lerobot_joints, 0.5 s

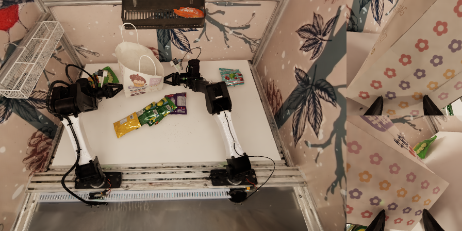R joints 15 160 119 31 -80 28, 536 9 74, -7 100 -3, 79 4 -62, 50. L joints 14 136 69 61 85 -29, 478 248 92, 32 -95 -3, -76 -28 58, 50. Camera -182 -43 855, 52 0 -85, -2 -100 -2
{"right_j1.pos": 14.7, "right_j2.pos": 159.5, "right_j3.pos": 119.0, "right_j4.pos": 30.7, "right_j5.pos": -79.7, "right_j6.pos": 27.8, "right_grip.pos": 55, "left_j1.pos": 14.1, "left_j2.pos": 135.6, "left_j3.pos": 68.8, "left_j4.pos": 61.4, "left_j5.pos": 85.1, "left_j6.pos": -29.3, "left_grip.pos": 55}

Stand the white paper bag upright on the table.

{"right_j1.pos": 17.1, "right_j2.pos": 162.3, "right_j3.pos": 138.0, "right_j4.pos": -18.4, "right_j5.pos": -77.1, "right_j6.pos": -6.8, "right_grip.pos": 54, "left_j1.pos": 12.8, "left_j2.pos": 132.9, "left_j3.pos": 81.2, "left_j4.pos": -5.0, "left_j5.pos": 80.9, "left_j6.pos": 21.8, "left_grip.pos": 55}
